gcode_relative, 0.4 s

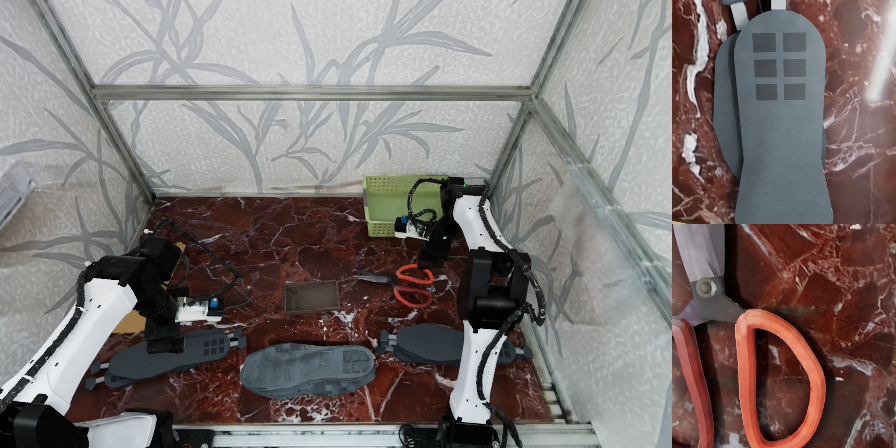R 432 -298 97, 7 25 -96, 95 -31 -1, 76. L 201 277 149, 3 -3 -100, -98 -17 -3, 86. Camera -124 -59 888, 64 0 -76, 0 -100 0

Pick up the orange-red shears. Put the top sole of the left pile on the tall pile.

T1 G91 G1 X0.0 Y0.0 Z0.0 A0.0 B0.0 C0.0 S75.3
T2 G91 G1 X2.0 Y12.1 Z0.0 A0.3 B-0.1 C0.3 S86.3
